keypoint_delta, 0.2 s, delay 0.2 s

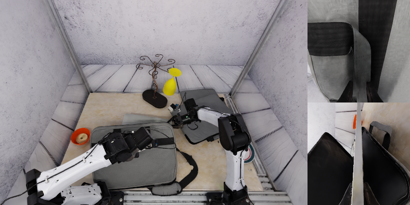R 82 744 483, -94 25 -22, 18 95 27, 13. L -95 649 332, -3 78 63, 8 63 -77, 18. Camera 876, 1 75 66, 100 -1 0

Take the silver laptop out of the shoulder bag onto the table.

R500500499501499499494474491 L500500500499490512501510488
